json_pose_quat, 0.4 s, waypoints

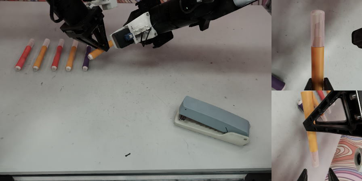R 349 0 115, 51 62 -59, 43 41 80, 31. L 330 70 82, -1 -53 -85, -62 -67 42, 14. Camera -142 9 411, 70 -4 -71, -2 -100 3
{"right": {"position": [0.349, 0.000, 0.115], "rotation": [0.135, 0.330, 0.830, 0.430], "gripper": 0.031}, "left": {"position": [0.330, 0.070, 0.082], "rotation": [0.263, 0.908, -0.313, 0.088], "gripper": 0.014}}

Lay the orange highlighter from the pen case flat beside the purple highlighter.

{"right": {"position": [0.365, -0.065, 0.086], "rotation": [0.164, 0.370, 0.825, 0.394], "gripper": 0.033}, "left": {"position": [0.337, 0.076, 0.075], "rotation": [0.184, 0.950, -0.224, 0.118], "gripper": 0.000}}
